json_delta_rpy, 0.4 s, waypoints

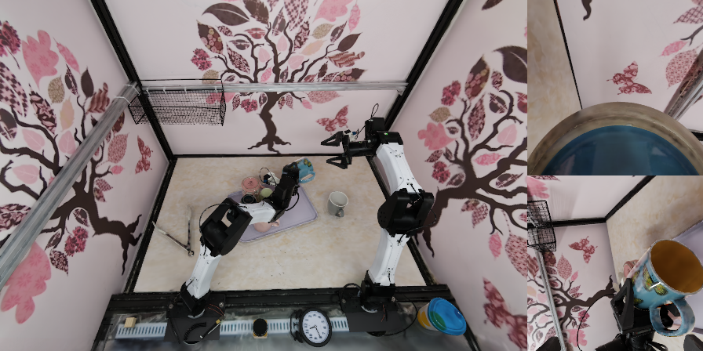R 473 -199 288, 32 85 -43, -15 -40 -90, 92. L 472 -80 169, 92 -38 -11, 15 5 99, 86. Camera -138 75 877, 64 -2 -76, -3 -100 0

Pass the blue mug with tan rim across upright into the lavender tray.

{"right": {"position": {"x": -1.4, "y": 18.1, "z": 4.0}, "rotation": {"roll": 3.2, "pitch": -0.8, "yaw": 1.8}, "grip": 1.00}, "left": {"position": {"x": -4.5, "y": 3.0, "z": 42.4}, "rotation": {"roll": -7.6, "pitch": -4.5, "yaw": 0.0}, "grip": 0.71}}
